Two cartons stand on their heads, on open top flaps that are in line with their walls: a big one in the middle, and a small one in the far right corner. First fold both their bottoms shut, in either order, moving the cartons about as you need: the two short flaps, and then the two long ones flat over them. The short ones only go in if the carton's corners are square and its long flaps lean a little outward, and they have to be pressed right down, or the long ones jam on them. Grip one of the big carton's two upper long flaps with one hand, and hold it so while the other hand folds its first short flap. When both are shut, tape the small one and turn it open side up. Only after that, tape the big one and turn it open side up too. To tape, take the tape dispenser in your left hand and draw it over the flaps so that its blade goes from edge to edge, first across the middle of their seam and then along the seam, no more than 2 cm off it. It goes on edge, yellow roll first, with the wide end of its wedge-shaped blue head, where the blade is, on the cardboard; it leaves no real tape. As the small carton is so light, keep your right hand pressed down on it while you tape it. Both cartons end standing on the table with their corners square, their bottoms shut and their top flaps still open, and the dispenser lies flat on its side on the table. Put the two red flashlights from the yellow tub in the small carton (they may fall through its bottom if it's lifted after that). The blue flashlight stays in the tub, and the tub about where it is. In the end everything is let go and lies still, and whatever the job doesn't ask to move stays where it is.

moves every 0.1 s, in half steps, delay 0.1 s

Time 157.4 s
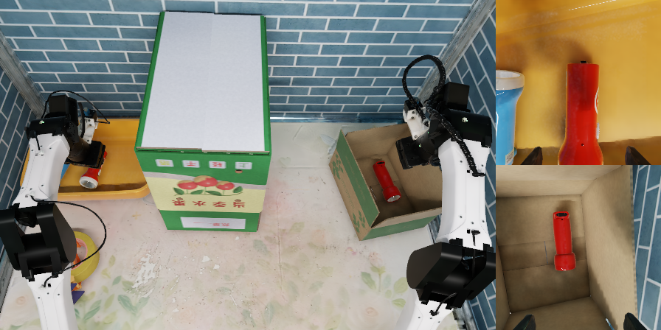C558 R607684373518592536596475515063 L400722387494595532599509491060

L498492501
L498494501
L498492501
L500494500
L500494500
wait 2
L500504500
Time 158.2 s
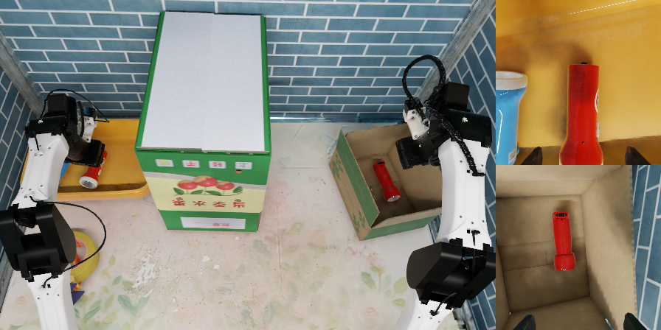C558 R607684373518592536596475515063 L400721387494594533599509491060

L500504500
L500504500
L500504500
L500506500
L500506500
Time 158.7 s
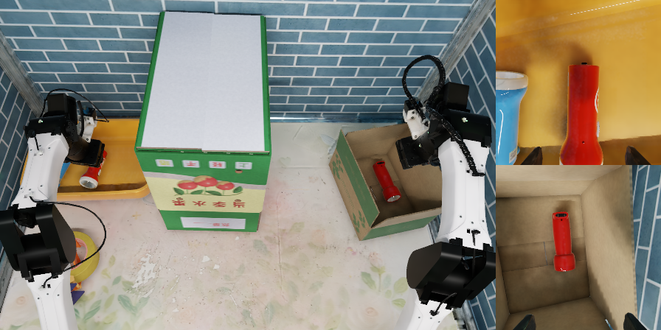C558 R607685373518592536596475515063 L400720388494594533599509491060

L500506500
L500506500
L500506500
L501522507
L499538514502498499500
L500576521
L501614526499496498500
L502638524493496498500
L502644524492498496500
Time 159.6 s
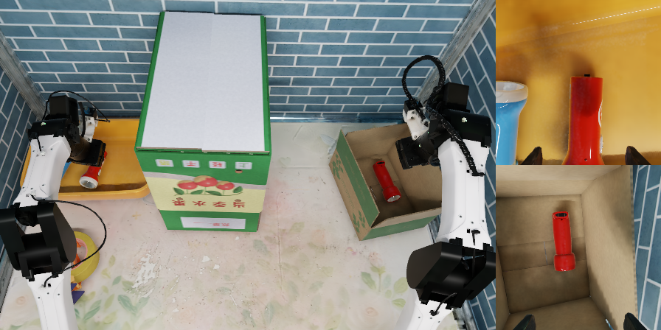C558 R607685373518592536596475515063 L399728391494594535599509492060

L503610519493498498500
L501568517
L503532516503498500487
L503532510500498500487
